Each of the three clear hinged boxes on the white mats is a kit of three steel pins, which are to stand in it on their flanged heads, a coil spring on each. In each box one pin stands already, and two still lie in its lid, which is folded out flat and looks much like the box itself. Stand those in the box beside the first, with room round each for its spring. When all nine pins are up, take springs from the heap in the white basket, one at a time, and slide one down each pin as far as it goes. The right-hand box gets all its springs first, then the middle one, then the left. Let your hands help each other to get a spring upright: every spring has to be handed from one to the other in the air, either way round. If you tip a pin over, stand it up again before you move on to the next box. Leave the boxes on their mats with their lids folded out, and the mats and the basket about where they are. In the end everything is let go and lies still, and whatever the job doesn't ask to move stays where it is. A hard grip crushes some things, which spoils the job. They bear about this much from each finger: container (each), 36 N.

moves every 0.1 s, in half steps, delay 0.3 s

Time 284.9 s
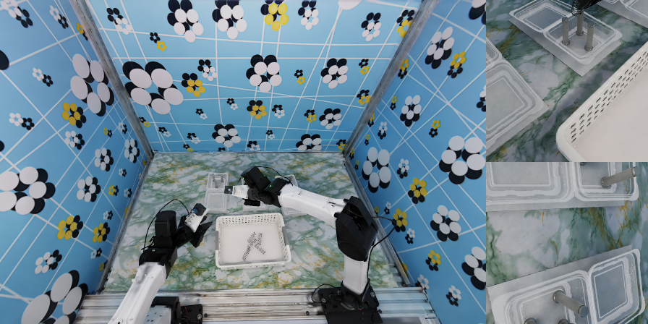C548 R506687371469579553511447584015 L469680336555551566576501435029

R508502508503500492490 L482510493490490507500
R510502509504500494490 L482508493490490507500
R513506510502500495490 L479504492490490507500
R510504509 L483502496493492503500
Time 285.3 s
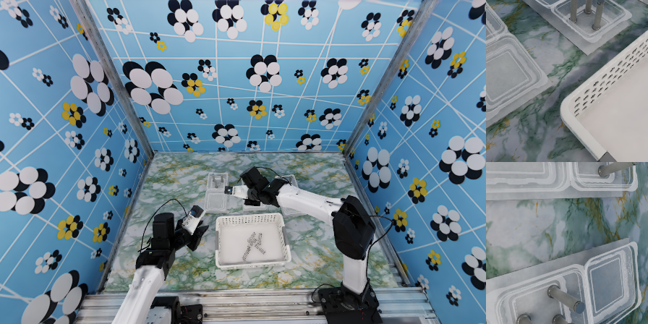C548 R507688373472579555510445583015 L466682333551557565579499439029

R509506507 L487502499494494502500
R507506506 L492504501
R506504504 L493502503
R506504504 L493500505
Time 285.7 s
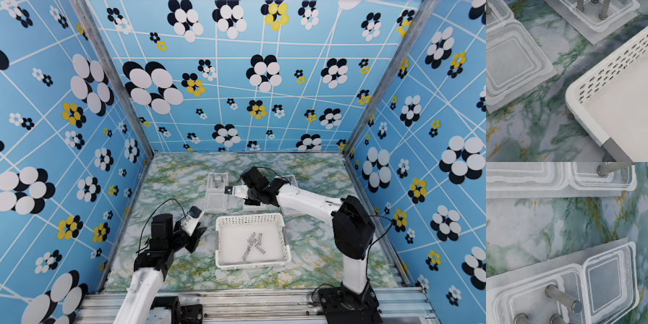C548 R507688373473579555509445583015 L464682332547560564581498442029

R505502502 L493500505
R505504502 L495500504
R503504503 L497502503
R503504503
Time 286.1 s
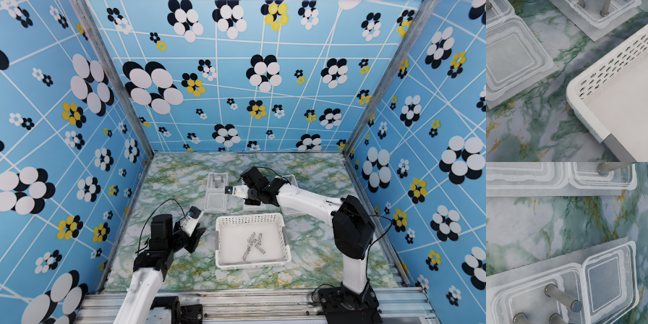C548 R507688373473579555508445583016 L464682331547561564582498443029

R503502501
hold
hold
hold
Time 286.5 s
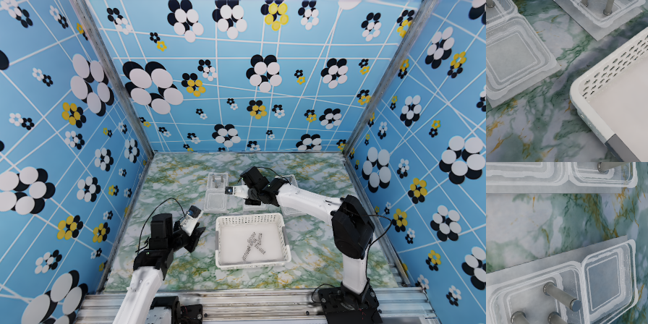C548 R508689374474579556508444583016 L463683332546561564582498443029

R499504503
R497512508503500501490
R495520513503498503490
R495526518
R494530516
R494528511503498501490
R493522509
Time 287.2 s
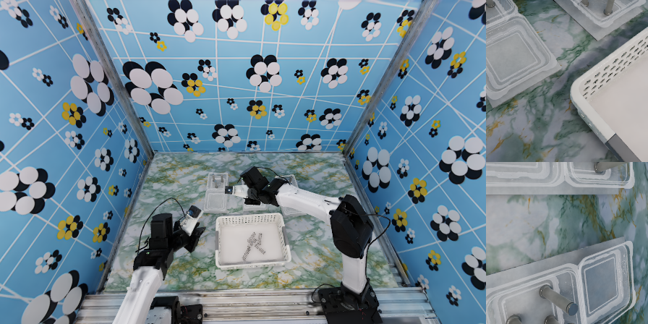C548 R508690376473578557508443582016 L463683332546561564582498443029

R492518508502496504490
R495520509
R497520508
R497520503
